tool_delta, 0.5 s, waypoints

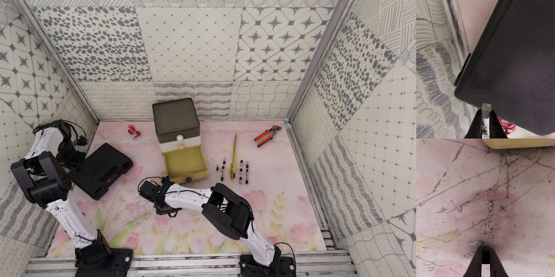R -155 890 303, -6 97 22, 98 2 20, 11. L -583 808 441, -17 98 -13, 98 16 -8, 10. Camera 908, 1 79 61, 100 -1 0

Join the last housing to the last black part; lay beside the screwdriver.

R570507408571523499489 L530635417476583504490
